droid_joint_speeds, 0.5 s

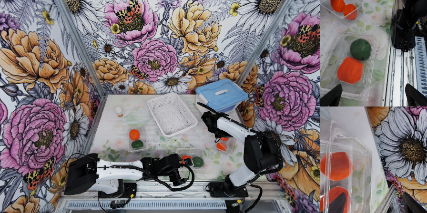R joints 16 96 64 -69 51 35, 278 -361 138, 11 -79 -60, -30 -61 74, 80. L joints -76 75 36 0 1 2, 79 -53 122, 16 -76 -63, -98 -19 -2, 93. Camera -120 74 891, 64 0 -77, 0 -100 0

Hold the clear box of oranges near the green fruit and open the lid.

[-0.27, -0.36, -0.10, 0.08, 0.01, -0.44, 0.15, 0.00, 0.00, -0.01, 0.00, 0.00, -0.01, 0.00]
